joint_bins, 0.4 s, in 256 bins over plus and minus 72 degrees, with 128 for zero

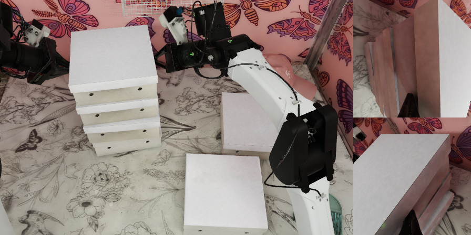R joints 27 129 128 -35 -35 8, 500 49 268, 34 81 -47, 70 -55 -45, 0. L joints 8 112 114 -65 42 -16, 464 260 269, 44 -61 -66, 5 -71 70, 0. Camera -117 1 803, 62 -1 -78, 0 -100 1

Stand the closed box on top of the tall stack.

125 129 133 122 128 126 0 131 130 134 121 127 130 0
